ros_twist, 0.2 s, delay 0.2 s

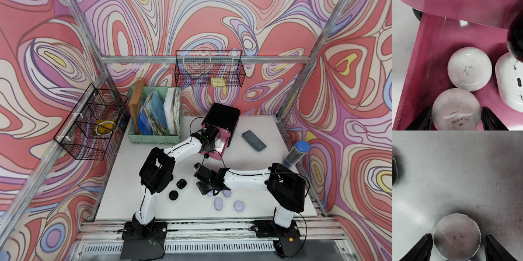R 210 20 26, 33 23 -92, 57 -82 0, 55. L 415 6 98, 54 -11 -84, -20 -98 0, 52. Camera -127 67 881, 64 -1 -77, -1 -100 0

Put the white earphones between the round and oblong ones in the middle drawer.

right_twist: {linear: {x: -0.002, y: 0.001, z: 0.002}, angular: {x: 0.00, y: 0.02, z: 0.01}}
right_gripper: {position: 0.034}
left_twist: {linear: {x: 0.008, y: -0.016, z: 0.125}, angular: {x: 0.00, y: 0.00, z: -0.01}}
left_gripper: {position: 0.063}
